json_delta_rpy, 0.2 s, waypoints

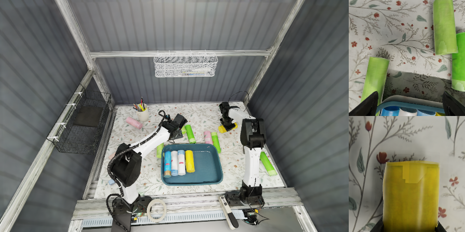R 469 -351 21, 12 -34 -93, -95 -31 -1, 48. L 353 83 139, 48 2 -88, 17 -98 7, 77. Camera -124 90 908, 63 -4 -77, -6 -100 0

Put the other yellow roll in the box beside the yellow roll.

{"right": {"position": {"x": 1.0, "y": -0.1, "z": 2.0}, "rotation": {"roll": 0.0, "pitch": -0.1, "yaw": 0.0}, "grip": 0.04}, "left": {"position": {"x": 67.2, "y": 21.4, "z": -5.1}, "rotation": {"roll": -2.4, "pitch": -0.8, "yaw": -1.4}}}
